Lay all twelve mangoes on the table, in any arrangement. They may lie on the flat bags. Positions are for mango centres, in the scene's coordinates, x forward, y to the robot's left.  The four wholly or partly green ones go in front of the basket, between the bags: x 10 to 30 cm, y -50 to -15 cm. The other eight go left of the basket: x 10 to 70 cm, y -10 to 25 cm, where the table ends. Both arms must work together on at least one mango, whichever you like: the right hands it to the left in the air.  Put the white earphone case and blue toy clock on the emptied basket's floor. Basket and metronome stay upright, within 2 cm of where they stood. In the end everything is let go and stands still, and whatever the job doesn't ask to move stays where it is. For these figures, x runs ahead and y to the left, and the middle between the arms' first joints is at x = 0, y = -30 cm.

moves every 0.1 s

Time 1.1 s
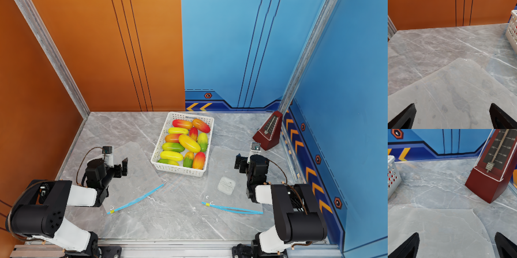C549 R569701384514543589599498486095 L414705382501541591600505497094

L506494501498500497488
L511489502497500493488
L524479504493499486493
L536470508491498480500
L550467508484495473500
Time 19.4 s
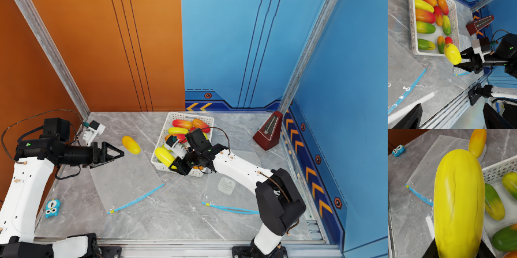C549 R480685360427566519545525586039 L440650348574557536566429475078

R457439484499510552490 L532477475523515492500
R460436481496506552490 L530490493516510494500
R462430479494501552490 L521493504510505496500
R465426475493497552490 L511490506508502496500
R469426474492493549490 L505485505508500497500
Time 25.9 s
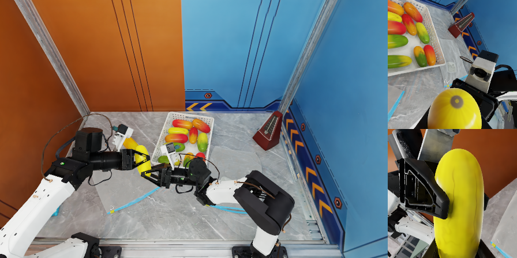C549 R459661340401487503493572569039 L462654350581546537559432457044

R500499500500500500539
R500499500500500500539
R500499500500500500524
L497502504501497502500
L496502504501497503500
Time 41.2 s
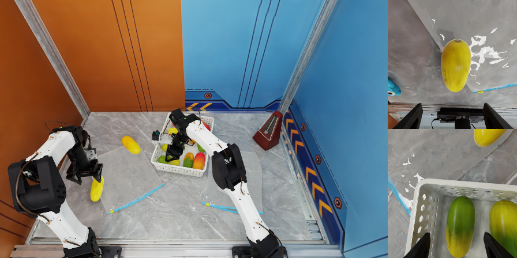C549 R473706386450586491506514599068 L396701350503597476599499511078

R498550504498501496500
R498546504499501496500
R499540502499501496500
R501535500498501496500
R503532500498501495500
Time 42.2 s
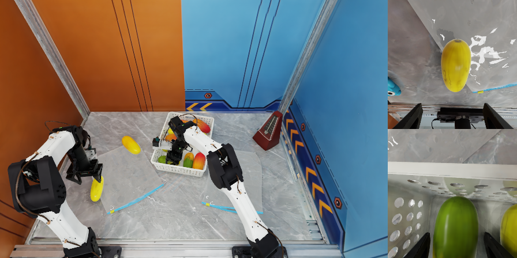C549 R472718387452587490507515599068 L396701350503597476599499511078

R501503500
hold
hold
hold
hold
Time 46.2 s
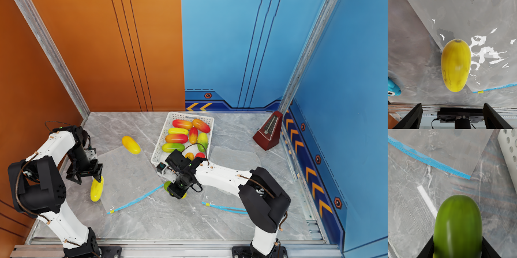C549 R483708345462592511551511585047 L396701350503597476599499511078

R484529521509511507490
R489529517506508504490
R493529511504505502490
R494524508503504501490
R496522507503504500490
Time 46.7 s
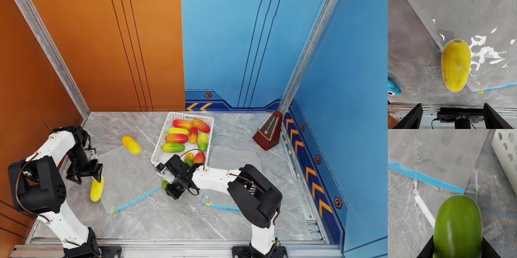C549 R479715349459590517555510583047 L396701350503597476599499511078

R498517505503503500490
R501514504502503499490
R503512503502503499490
R503512503502503499490
R503512503501503498531
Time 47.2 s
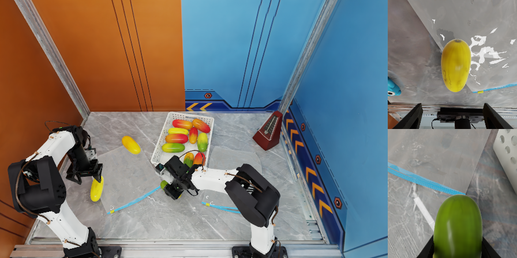C549 R478717349458589518555509583052 L396701350503597476599499511078

R504512503501503498531
R503510502501503498519
R503507501
R501503500
hold
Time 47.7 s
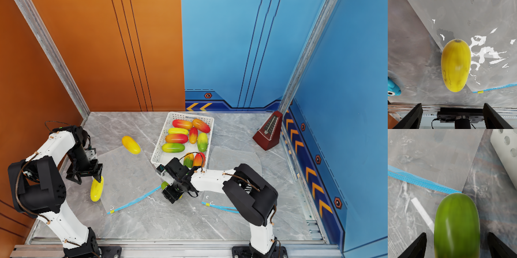C549 R479719350460589520558508581077 L396701350503597476599499511078

hold
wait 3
R502490499
R504480499
R507466498
R507450500
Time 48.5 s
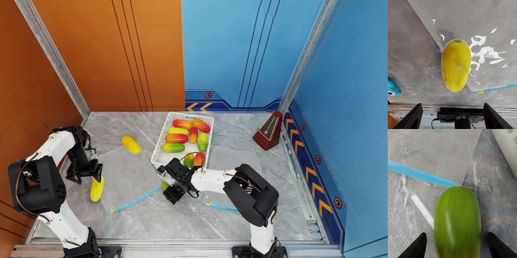C549 R481718348463591518558508581077 L396701350503597476599499511078

R507430510501505501483
R510420518500510500483
R517418528497519496491
R526422531494526492500
R532434532491531488500
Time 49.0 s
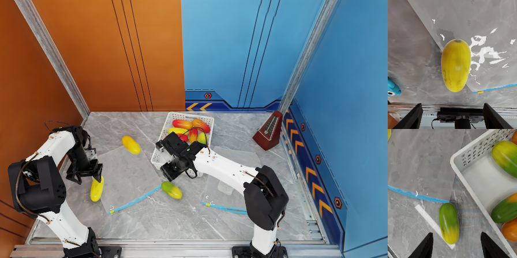C549 R480686360463589527571508570060 L396701350503597476599499511078

R536452532488534485500
R541485532486536482500
R544505533486538482500
R544529534488539482500
R541541537491539483500
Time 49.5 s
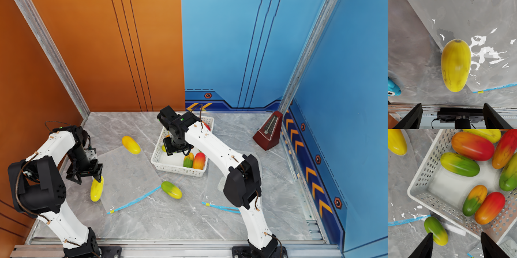C549 R487682378489596528594501533060 L396701350503597476599499511078

R536548535495535485500
R531548533498532487500
R526536527500525490500
R520524525502521492500
R515508517503514495500
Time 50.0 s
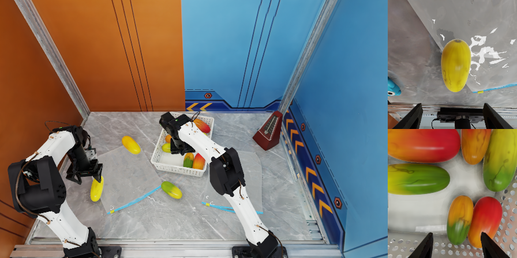C549 R494702390511597524599488501060 L396701350503597476599499511078

R513497509503509496500
R513493502501505497500
R511492501501503497500
R510492501501502498500
R510492501501502498500
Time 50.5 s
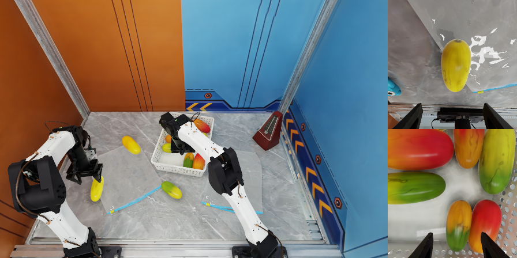C549 R495702391514596524599487496060 L396701350503597476599499511078

R509492501
R508493501
R504493500
R501493500
R499493499
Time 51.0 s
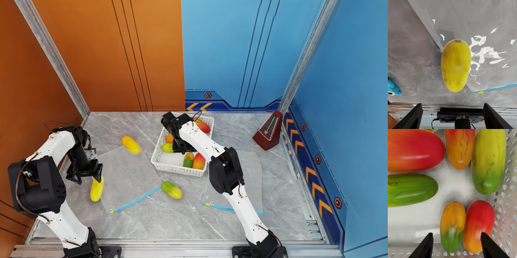C549 R497702391516596524599485495060 L396701350503597476599499511078

R498493499
R498494500
R499496500
R499498499
hold
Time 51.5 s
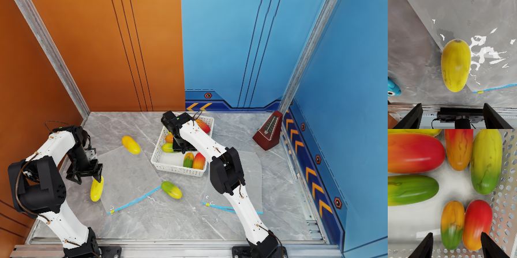C549 R497700392515596525599486494060 L396701350503597476599499511078

hold
R499502499
R499502499
R499502499
R499502499
R500502500
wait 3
R500511503500503500500
R501521505502507500500
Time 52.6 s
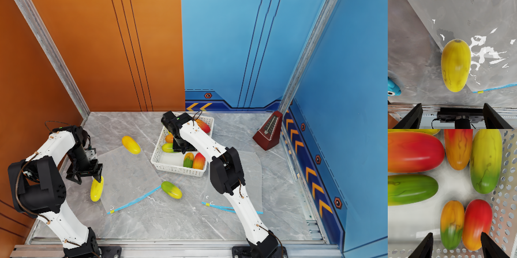C549 R498701391516596525599486494060 L396701350503597476599499511078

R500533508503509500500
R499540510504510500500
R496535512505508501500
R495533512504505501500
R495533510503503500500
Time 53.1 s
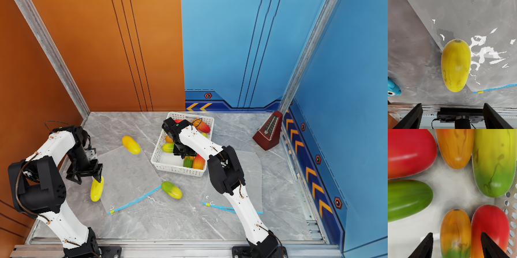C549 R498711392517595526598487485060 L396701350503597476599499511078

R496535508
R498532506
R500528505
R501522504
R501519503
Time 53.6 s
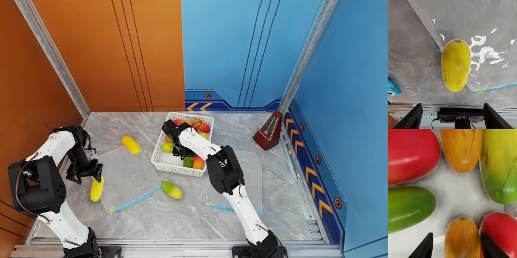C549 R497714394516595528598488484060 L396701350503597476599499511078

R502519501498501498500
R502519501498501498500
R502517501
R501511500
R500504500
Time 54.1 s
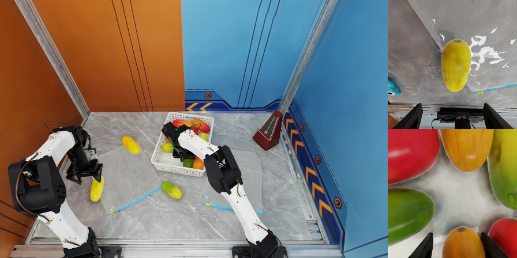C549 R497719394517595526598487484060 L396701350503597476599499511078

hold
hold
hold
R501500500500500499472
R501500500500500499472
R500500500500500500486
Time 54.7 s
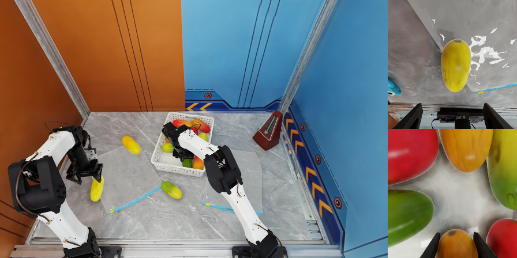C549 R497719394518595526598486483042 L396701350503597476599499511078

R500499500500500500491
R500499500500500500491
R500499500500500500491
R505489500
R509479499
R515464499
R522449499
R529426500 L509496503502501500510
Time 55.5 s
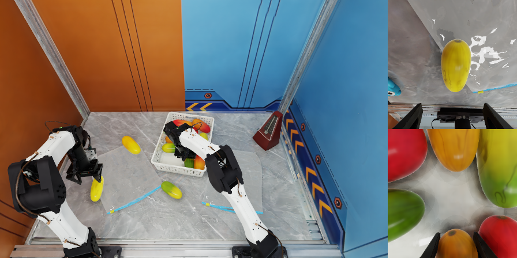C549 R500716394520595524597484483042 L396701350503597476599499511080

R533406500502499502490 L518492506503503499510
R534401490502495502490 L535483512507505497505
R535408476501491502490 L548473518511506495500
R530437453498483501490 L562463522514505491500
R524462438496478501490 L570456524515505489500
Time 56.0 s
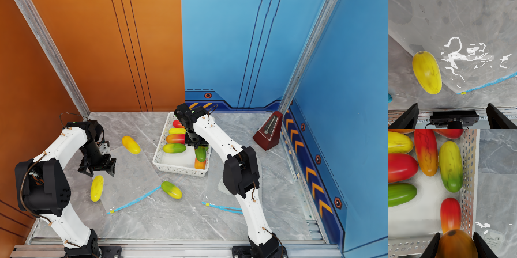C549 R514688387519595526598484489042 L411695357505599486600495500087

R517485429496471503490 L576456523514504486500
R508493432499467506490 L579459522512503484500
R498499433501461509490 L580466521510502482500
R493501435503457510490 L581472523508501480500
R489507441504454510490 L583483526505501479500
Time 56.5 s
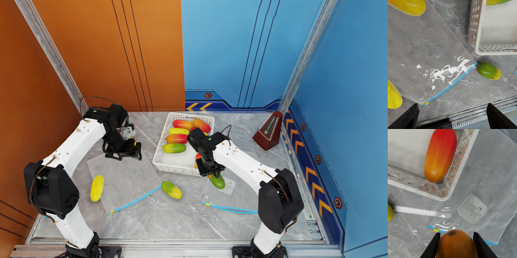C549 R523691355510597522594484530042 L442681367523597501597477489087

R486511447504453510490 L585490530504501478500
R480518456504453510490 L587498532504500477500
R476524462504454510490 L588501533505500476500
R475532472504459510490 L587510534505500475500
R475537480505464510490 L587516536504501475500
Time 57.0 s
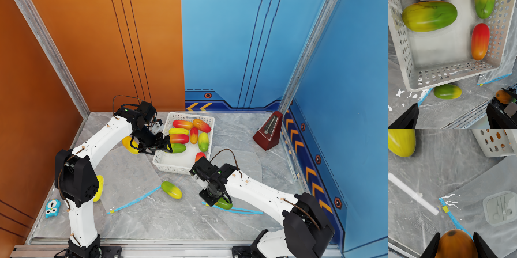C549 R522704336495598520567488574042 L474685377545589501588455485087

R477533493505475510490 L578522535504501477500
R478528503506484511490 L570523533504501478500
R478519510506491511490 L555517526504500482500
R482518509504494509490 L544510522505500484500
R485513507503495508490 L530499517505500488500
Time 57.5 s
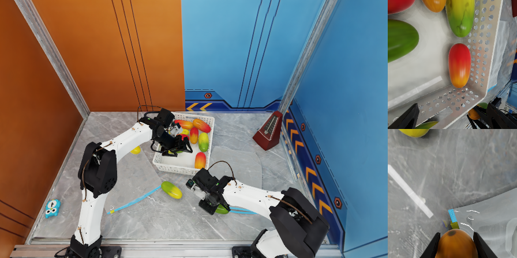C549 R519717335489597521555489583042 L494698385560580501579441486087

R486510506503496508490 L520493513505501491500
R488504504502496507490 L513492509504501493500
R489501502502497507490 L511492507504501494500
R492501500501497506490 L510494506503501495500
R493501499500497505490 L509495505503501496500
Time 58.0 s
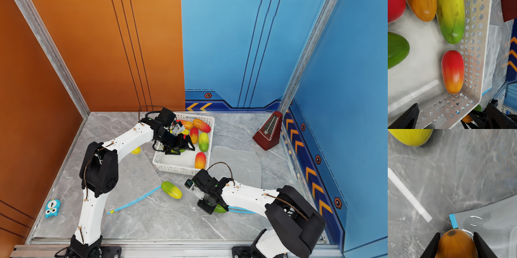C549 R517719337486596523555488583042 L496697387563577503577438484087

R494501498500497505535 L507496504502501497500
R494501498499497504535 L505497502
R495500498499498504521 L504499501
R496498500500499503500
R498498500
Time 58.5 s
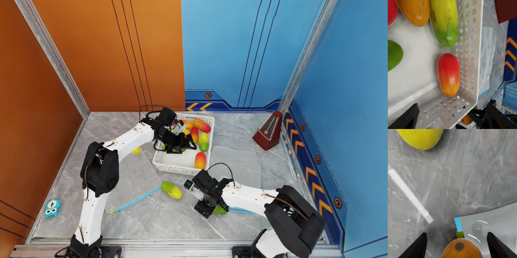C549 R516720336482596522553490584076 L498696387565576503575436483087

hold
R500498500
R500497501
R500497501
R500497501
R500498501
hold
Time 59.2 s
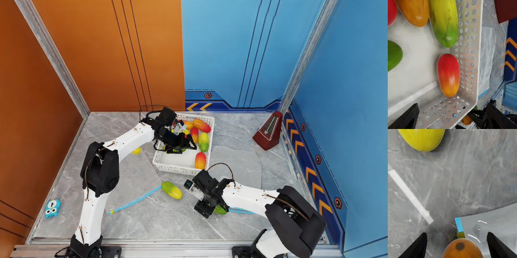C549 R516719336482596522553491584076 L498696388565576503575436483087

hold
hold
R501489499 L504507498499499502505
R502478498 L508515497497498504505
R501463496 L514525496496497506500
R500453496 L516533496495496508500
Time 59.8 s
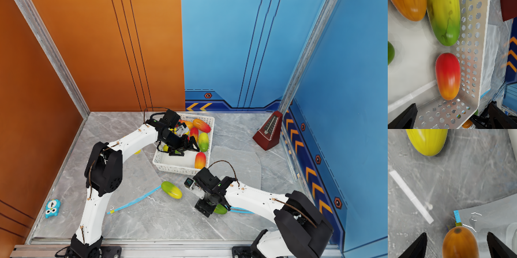C549 R516712336480595523553490584076 L502700386563578501577438485091

R502456493 L513534498496496507500
R505463490498500497500 L510531501499497505500
R506481489497500496500 L505523504501497503500
R505492491496500496500 L503518506502497502500
R504499494497500497500 L501518504502498501500
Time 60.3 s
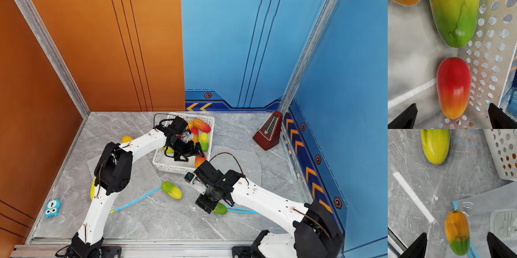C549 R517701334481595523553491584076 L506709386560580500579440488091

R501499497 L500522501
R498498499 L499520499
R497497500 L498516499500499503500
R497497501 L497511499
R498498501 L496508499
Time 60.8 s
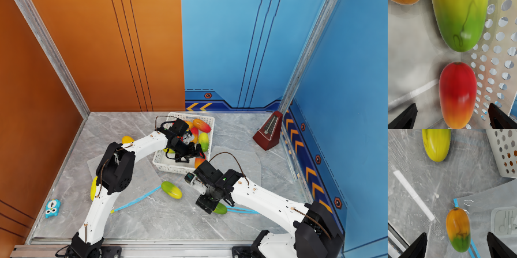C549 R517700334481596522553491584076 L507713386560580501579440488091

L496508499
L496508498
L496507498
L497505498
hold
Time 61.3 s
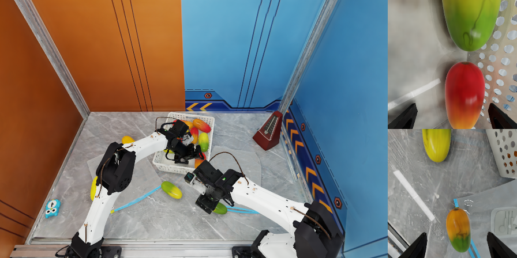C549 R516700334481596522553491584076 L506715386559581501581442489091

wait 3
L504501499
L507503499
L512505498500500500485
L515507498499500500485
L515508500499500500479
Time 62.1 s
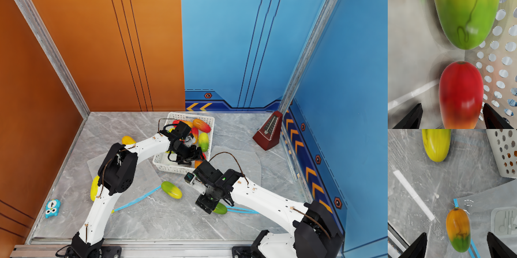C549 R517700334482596522553491584076 L509716384558581501581442489074

L515506502500499499487
L510505502500499499487
L506503502500499500493
L503502503
L502501504
